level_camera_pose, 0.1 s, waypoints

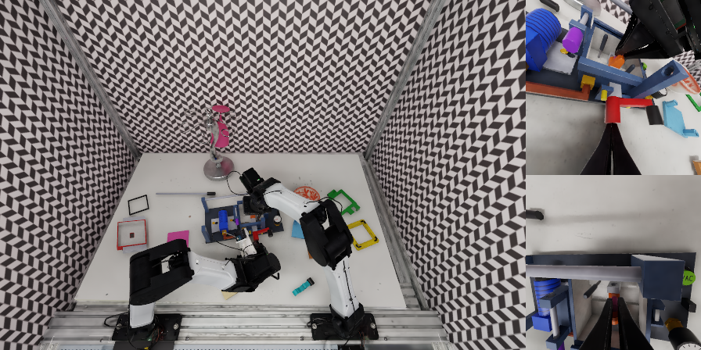R -45 824 494, -22 94 27, 97 18 15, 9. L -31 854 367, 8 51 86, 89 -43 17, 0. Camera 880, -1 77 63, 100 1 0
R489706373478594527597518515009 L492713342508551586589457517000

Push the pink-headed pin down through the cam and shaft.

R488709373479594527597517515000
